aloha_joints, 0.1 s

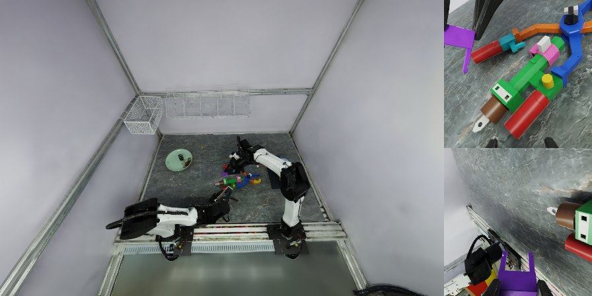R joints 28 111 87 -51 -49 36, 304 7 136, -20 76 -62, -12 -65 -75, 27. L joints -76 77 26 11 -47 -8, 188 32 95, 81 -35 -46, -52 -79 -33, 31. Camera -108 38 889, 62 0 -78, -2 -100 -1
[-1.334, 1.340, 0.459, 0.199, -0.814, -0.147, 0.33, 0.494, 1.943, 1.519, -0.886, -0.862, 0.635, 0.28]

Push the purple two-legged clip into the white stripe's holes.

[-1.432, 1.332, 0.503, -0.110, -0.913, -0.621, 0.32, 0.536, 1.993, 1.590, -0.957, -0.715, 0.429, 0.00]
